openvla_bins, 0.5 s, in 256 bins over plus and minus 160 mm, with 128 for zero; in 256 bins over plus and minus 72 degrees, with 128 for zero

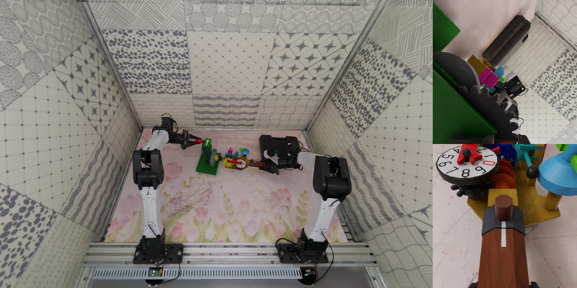R 251 117 969, -88 15 46, 20 -75 63, 32. L -98 -19 960, 92 9 37, 15 -98 -14, 20. Camera 888, 2 -64 -77

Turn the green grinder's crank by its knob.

128 128 128 128 128 128 0 128 128 126 128 128 128 0
